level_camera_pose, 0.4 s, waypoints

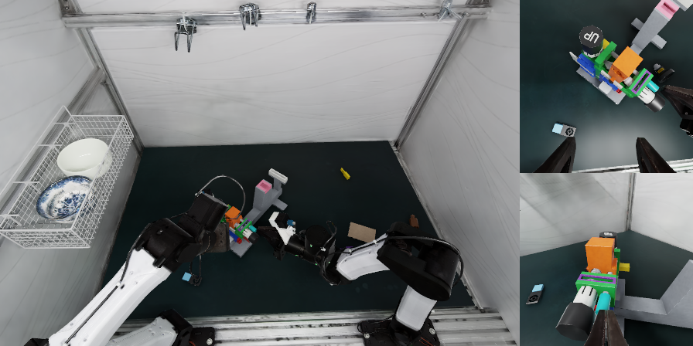R 2 739 394, -87 12 48, 48 3 87, 0. L -123 651 334, 9 84 53, 99 -10 -1, 59. Camera 875, 0 77 64, 100 1 0
R501685348413512548548503587000 L469663334509584553599490499059

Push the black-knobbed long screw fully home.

R500687348413514546547503588000
